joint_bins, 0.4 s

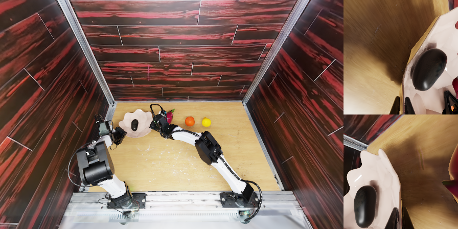R joints 48 148 119 -3 8 59, 470 197 69, 65 53 -54, 3 -73 -68, 4. L joints 23 96 49 -8 29 -41, 386 377 74, 65 -25 -72, 56 -48 67, 5. Camera -112 64 897, 63 0 -78, -1 -100 0

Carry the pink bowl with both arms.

128 128 129 127 128 127 0 128 128 129 127 129 128 0
